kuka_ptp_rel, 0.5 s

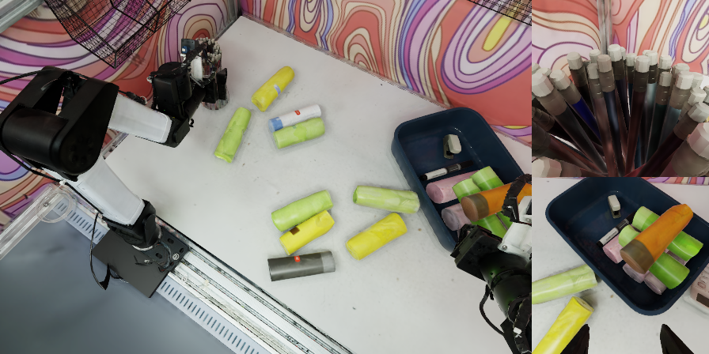R joints 10 64 51 -33 4 3, 323 -263 201, 71 7 -71, 9 -100 -1, 55. L joints 13 96 29 51 -7 -1, 412 423 119, 90 33 -29, 35 -94 1, 91. Camera 42 -5 699, 32 22 -92, 55 -84 -1

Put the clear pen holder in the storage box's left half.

R: PTP_REL {A1 0.00, A2 0.01, A3 0.17, A4 0.00, A5 0.01, A6 0.00}
R: GRIP(55.8)
L: PTP_REL {A1 0.01, A2 0.13, A3 0.00, A4 0.05, A5 0.06, A6 0.05}
L: GRIP(38.0)
